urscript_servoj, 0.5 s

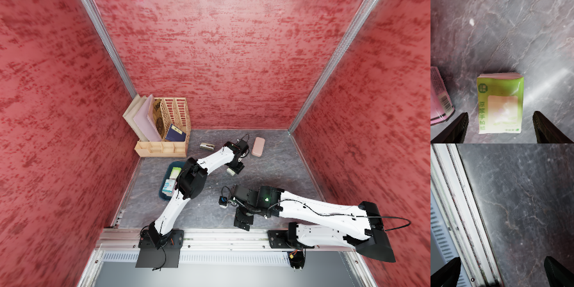R joints 69 77 59 -58 -2 -6, 91 -53 131, 5 23 -97, 97 -25 -1, 89. L joints -45 138 119 -58 -1 -3, 367 -62 45, 17 -14 -98, -67 -74 -1, 70. Camera -50 58 797, 63 -1 -77, 0 -100 1
servoj([1.2032, 1.3353, 1.0280, -1.0199, -0.0420, -0.1121]) # right
rq_move(3) # right
servoj([-0.7850, 2.4011, 2.0705, -1.0091, -0.0201, -0.0544]) # left
rq_move(56) # left

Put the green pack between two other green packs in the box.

rq_move(0) # right
servoj([-0.7797, 2.4398, 2.0254, -0.9046, -0.0078, -0.0474]) # left
rq_move(76) # left
